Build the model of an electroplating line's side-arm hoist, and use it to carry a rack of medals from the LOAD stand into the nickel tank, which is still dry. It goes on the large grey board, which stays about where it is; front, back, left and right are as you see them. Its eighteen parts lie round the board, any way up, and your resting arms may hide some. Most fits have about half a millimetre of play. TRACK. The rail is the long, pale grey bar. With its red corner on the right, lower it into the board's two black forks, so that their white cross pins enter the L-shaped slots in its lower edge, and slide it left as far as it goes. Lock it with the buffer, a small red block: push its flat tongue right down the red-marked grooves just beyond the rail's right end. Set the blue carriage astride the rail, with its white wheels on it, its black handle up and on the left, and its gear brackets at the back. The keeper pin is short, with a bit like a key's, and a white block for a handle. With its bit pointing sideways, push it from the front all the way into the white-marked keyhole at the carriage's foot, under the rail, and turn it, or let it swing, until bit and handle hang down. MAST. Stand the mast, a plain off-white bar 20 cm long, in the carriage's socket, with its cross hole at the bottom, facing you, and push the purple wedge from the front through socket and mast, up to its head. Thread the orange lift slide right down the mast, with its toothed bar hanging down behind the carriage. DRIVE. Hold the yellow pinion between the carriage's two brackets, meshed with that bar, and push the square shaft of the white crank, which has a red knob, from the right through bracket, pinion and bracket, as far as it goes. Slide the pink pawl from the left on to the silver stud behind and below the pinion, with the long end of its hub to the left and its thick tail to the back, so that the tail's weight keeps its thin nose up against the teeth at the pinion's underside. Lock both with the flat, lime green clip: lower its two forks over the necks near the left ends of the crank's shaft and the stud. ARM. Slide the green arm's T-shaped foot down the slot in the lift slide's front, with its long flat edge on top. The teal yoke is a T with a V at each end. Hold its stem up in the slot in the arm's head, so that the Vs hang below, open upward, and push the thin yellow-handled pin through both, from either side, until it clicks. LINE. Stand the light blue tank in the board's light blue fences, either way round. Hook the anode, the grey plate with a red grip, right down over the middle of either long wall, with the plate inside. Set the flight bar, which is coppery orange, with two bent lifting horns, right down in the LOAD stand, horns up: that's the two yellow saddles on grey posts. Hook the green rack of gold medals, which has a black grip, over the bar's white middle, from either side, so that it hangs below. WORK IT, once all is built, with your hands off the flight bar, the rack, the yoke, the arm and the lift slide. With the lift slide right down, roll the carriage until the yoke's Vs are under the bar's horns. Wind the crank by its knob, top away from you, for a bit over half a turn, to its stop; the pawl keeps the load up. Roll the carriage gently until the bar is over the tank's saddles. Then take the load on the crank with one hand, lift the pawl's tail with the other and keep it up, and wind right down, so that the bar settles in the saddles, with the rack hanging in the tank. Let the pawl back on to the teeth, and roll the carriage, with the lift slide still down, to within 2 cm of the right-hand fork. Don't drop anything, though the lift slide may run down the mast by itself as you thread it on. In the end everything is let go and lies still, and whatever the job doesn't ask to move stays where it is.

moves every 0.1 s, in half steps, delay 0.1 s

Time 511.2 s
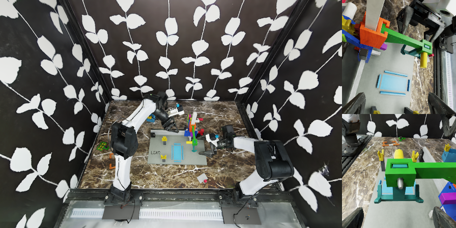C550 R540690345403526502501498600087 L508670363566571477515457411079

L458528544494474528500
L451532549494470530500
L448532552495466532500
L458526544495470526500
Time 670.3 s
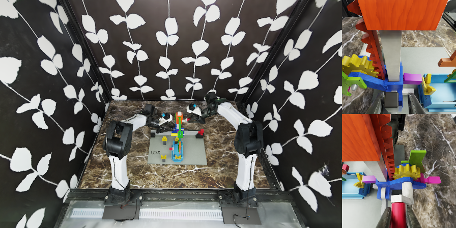C550 R528679385422563501502500600016 L503688375591541497498497400029

L480490512508498500500
L472484510506500501500
L465480508
L453472510504498499508
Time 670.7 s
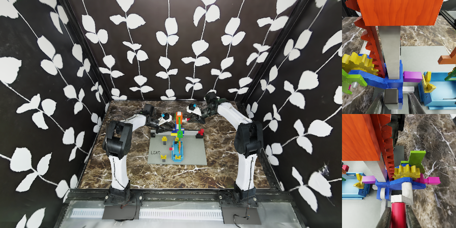C550 R527679385422563501501500600016 L501688375591541497498498400029

L449466509503500497508
L449462519493494497505
L453460527483490498500
L466472532471486496500
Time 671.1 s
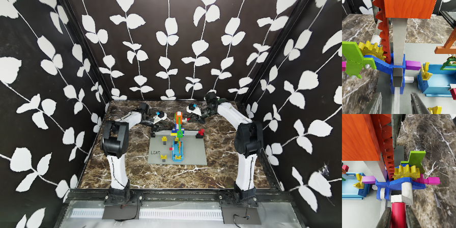C550 R527679385422562501501500600016 L494686377591542499501495400037

L476482532460484496500
L486490532452482496500
L491490533450478496500
L493490536450476496500
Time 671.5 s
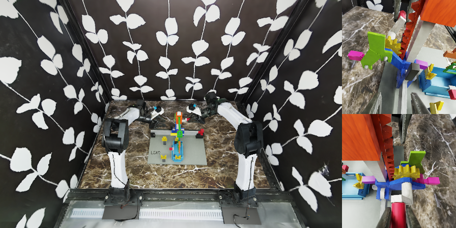C550 R527679385422562501501500600016 L490685383591541498508478403037

L496490538450476496500
L499490541450476496500
L499492541450476496500
L501494541450476496500
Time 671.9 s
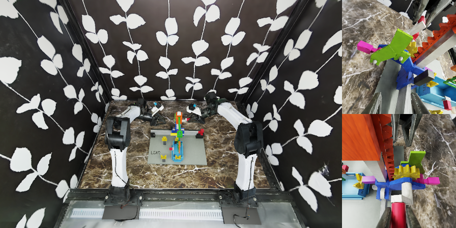C550 R527679385422562501501500600016 L491687388591541498518454413037

L503494540450474496500
L505496540450474496500
L507496541452476496500
L510496545454476496500
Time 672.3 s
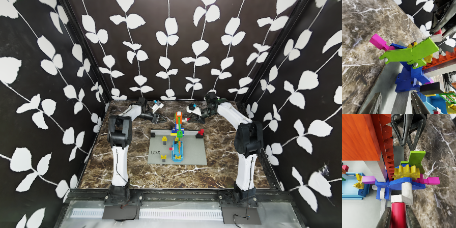C550 R527679385422562501501500600016 L491689392592540498528433431037

L512496546456476495500
L514498544454476496500
L516498546456476495500
L524500546456478495500
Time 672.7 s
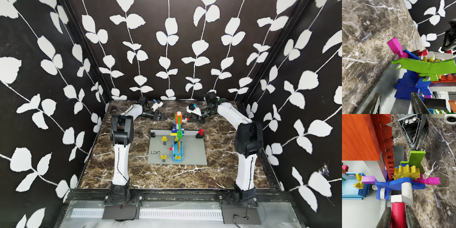C550 R527679385422562501501500600016 L492692398592539499535418454037

L528500543456478495500
L534502542458480495500
L536502541460480494500
L535502538466482495500
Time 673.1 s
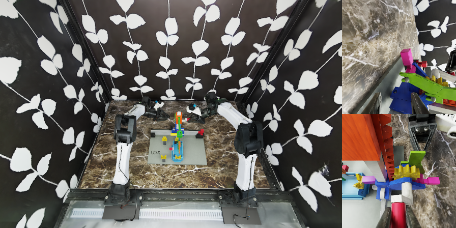C550 R527679385422562501501500600016 L496696403592539499538410479037

L534498534474484495500
L529494531483488496500
L520486528493492497500
L518486525500494498500
